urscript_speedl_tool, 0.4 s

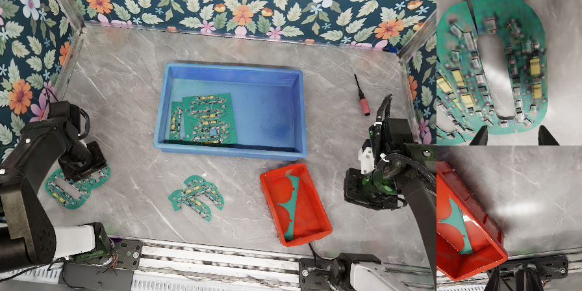R 326 670 149, -1 100 -1, 96 0 -26, 18. L -332 786 249, -1 100 -1, 85 1 53, 44. Camera 824, 2 92 38, 100 -2 0

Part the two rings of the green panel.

speedl(in_tool([0.000, 0.000, 0.000, 0.00, 0.00, 0.00]), a=5) # right
rq_move(206) # right
speedl(in_tool([-0.038, -0.009, 0.001, -0.02, 0.01, 0.32]), a=5) # left
rq_move(136) # left
